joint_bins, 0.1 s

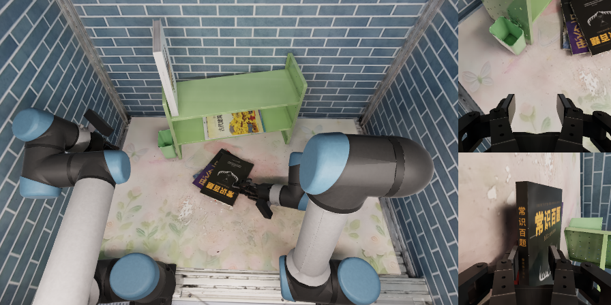R joints -183 -71 132 -6 -325 -319, 345 15 54, 37 80 -47, 20 42 88, 33. L joints -175 -120 126 -114 -107 45, 338 400 306, 33 -26 -91, -67 -74 -3, 47. Camera -113 29 1000, 55 3 -83, 2 -100 -2

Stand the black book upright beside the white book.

125 128 132 115 119 135 62 128 128 128 128 128 128 142
